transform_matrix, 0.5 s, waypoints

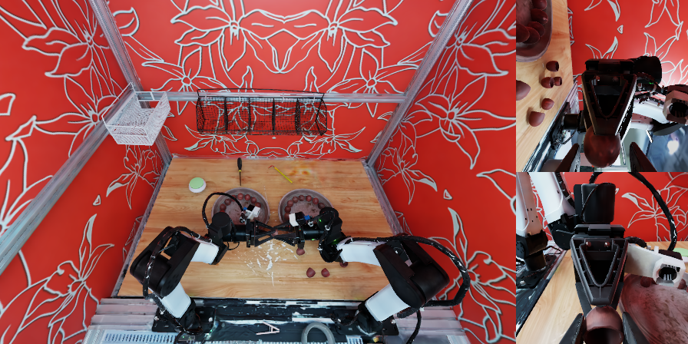R 241 -10 162, 0 100 -7, 100 0 -2, 29. L 238 12 161, 2 -100 -1, 3 -1 100, 43. Camera -92 60 861, 66 0 -75, 1 -100 1
right matrix: 0.017 1.000 -0.002 0.241 0.073 0.001 0.997 -0.010 0.997 -0.017 -0.073 0.162; gripper: 0.029
left matrix: 0.999 0.027 0.018 0.238 0.018 -0.006 -1.000 0.012 -0.027 1.000 -0.006 0.161; gripper: 0.043

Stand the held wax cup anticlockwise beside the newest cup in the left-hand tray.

right matrix: 0.016 1.000 -0.002 0.241 0.073 0.001 0.997 -0.009 0.997 -0.016 -0.073 0.162; gripper: 0.023
left matrix: 1.000 0.023 0.013 0.243 0.014 -0.008 -1.000 0.009 -0.023 1.000 -0.009 0.161; gripper: 0.042
